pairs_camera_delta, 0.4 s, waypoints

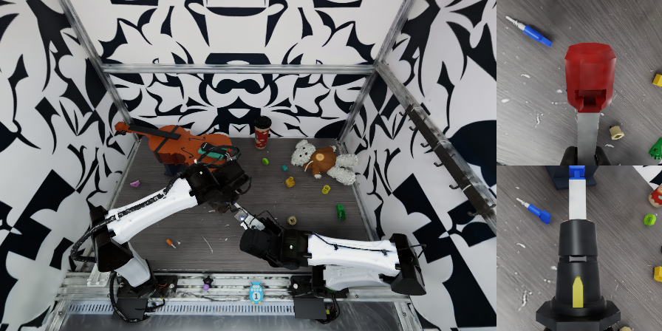R 24 199 747, -27 -20 94, 69 -72 5, 24. L -63 116 762, 14 25 96, 69 -72 9, 9. Camera 897, 1 -61 -79

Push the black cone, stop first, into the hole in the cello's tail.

R: grip=-24 | L: position x=+1 y=+1 z=+0 rotation rx=-0.3 ry=+0.3 rz=-0.1 grip=+24
